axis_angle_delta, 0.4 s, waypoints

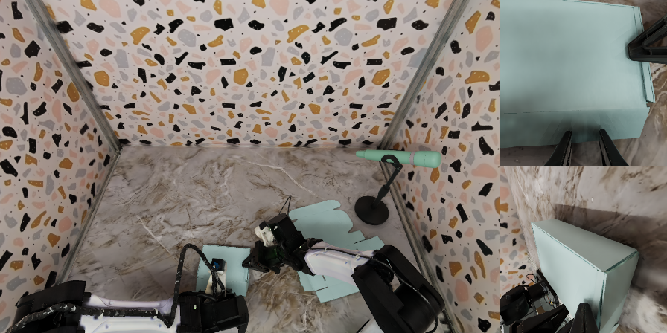R 224 -6 53, 1 77 -63, -3 -63 -77, 0. L 144 54 37, 58 -17 -80, -9 -99 14, 24. Camera -74 -29 859, 65 2 -76, 2 -100 -1

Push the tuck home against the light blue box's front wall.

right position: -0.3 -0.5 -0.9; rotation: -0.84 0.50 -0.21 2.3
left position: 0.0 0.2 0.1; rotation: -0.07 0.92 0.38 0.3; gripper: 2.4
